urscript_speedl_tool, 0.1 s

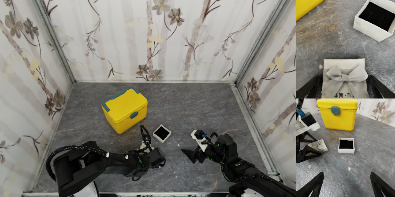R 207 775 367, -69 44 58, 64 1 77, 88. L 1 863 350, 10 79 61, 99 -1 -15, 94. Camera 879, 1 77 64, 100 -1 0

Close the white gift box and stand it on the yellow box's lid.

speedl(in_tool([0.000, 0.000, 0.000, 0.00, 0.00, 0.00]), a=5) # right
rq_move(18) # right
speedl(in_tool([0.001, 0.005, 0.001, 0.00, 0.00, 0.00]), a=5) # left
rq_move(1) # left
